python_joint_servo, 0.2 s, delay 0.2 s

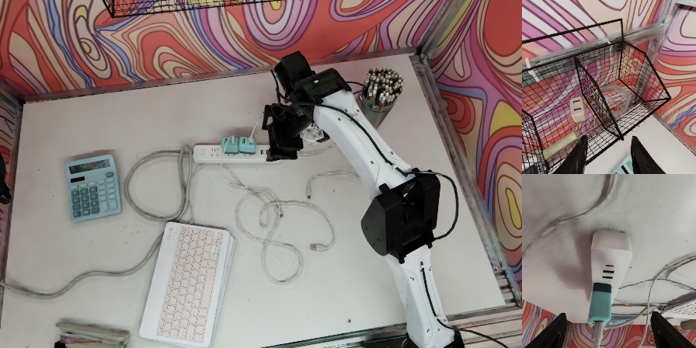R joints 18 146 138 -71 -24 113, 487 -75 85, 5 44 -89, -100 5 -3, 78. L joints -2 95 104 -43 -49 -28, 432 425 381, 54 75 -38, 81 -58 1, 40. Camera 149 -10 792, 35 -5 -94, -15 -99 0
right.servo_j([0.317, 2.541, 2.401, -1.235, -0.421, 1.964])
right.gripper.move(0.078)
left.servo_j([-0.030, 1.667, 1.808, -0.750, -0.857, -0.497])
left.gripper.move(0.040)

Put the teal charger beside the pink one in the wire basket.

right.servo_j([0.317, 2.551, 2.388, -1.269, -0.411, 1.975])
left.servo_j([-0.085, 1.618, 1.745, -0.689, -0.881, -0.448])
left.gripper.move(0.041)
